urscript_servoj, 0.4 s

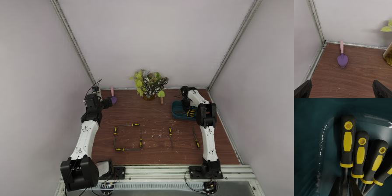R joints 5 142 122 -72 10 94, 475 -284 16, -1 -17 -99, -100 -4 1, 15. L joints 8 71 59 -13 0 0, 400 365 275, 89 13 -44, 14 -99 1, 93. Camera -126 50 897, 65 1 -76, 0 -100 -2
servoj([0.0942, 2.4721, 2.1356, -1.2609, 0.1781, 1.6432]) # right
rq_move(215) # right
servoj([0.1431, 1.2336, 1.0241, -0.2345, 0.0063, 0.0048]) # left
rq_move(0) # left

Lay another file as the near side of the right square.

servoj([0.0891, 2.4784, 2.1400, -1.2608, 0.1770, 1.6400]) # right
rq_move(255) # right
